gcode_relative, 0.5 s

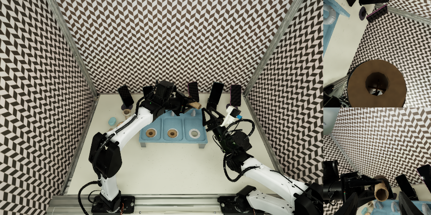R 324 -136 328, 87 40 28, 48 -68 -54, 55. L 383 -76 306, 29 -89 -35, 41 -21 89, 27. Camera -117 67 892, 63 1 -78, 0 -100 -1

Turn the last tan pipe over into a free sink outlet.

T1 G91 G1 X2.5 Y-22.3 Z-16.2 A-9.7 B6.2 C1.8 S55.7
T2 G91 G1 X-7.0 Y-5.9 Z-27.8 A9.4 B-15.9 C-4.8 S10.3
